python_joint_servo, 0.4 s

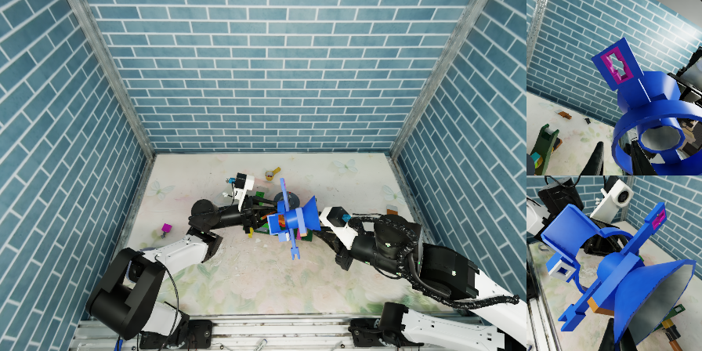R joints 59 47 62 -39 7 -7, 161 -74 346, 56 72 -41, 82 -55 15, 5. L joints -27 83 35 69 57 -45, 246 19 314, 6 -98 20, -89 3 45, 26. Camera -126 62 903, 64 -1 -77, -1 -100 1
right.servo_j([1.034, 0.819, 1.074, -0.681, 0.115, -0.115])
right.gripper.move(0.005)
left.servo_j([-0.477, 1.443, 0.615, 1.197, 0.999, -0.784])
left.gripper.move(0.026)

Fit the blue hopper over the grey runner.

right.servo_j([1.036, 0.811, 1.066, -0.663, 0.118, -0.112])
right.gripper.move(0.000)
left.servo_j([-0.429, 1.427, 0.570, 1.258, 1.055, -0.819])
